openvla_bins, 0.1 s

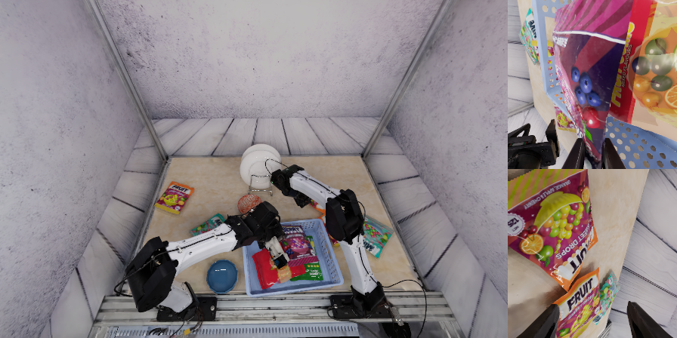R 268 119 943, 73 23 65, 60 -66 -44, 60. L 104 253 795, 65 34 68, -70 62 36, 13. Camera 900, -1 -66 -75

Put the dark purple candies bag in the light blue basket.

128 128 128 128 128 128 178 127 128 128 128 128 128 0
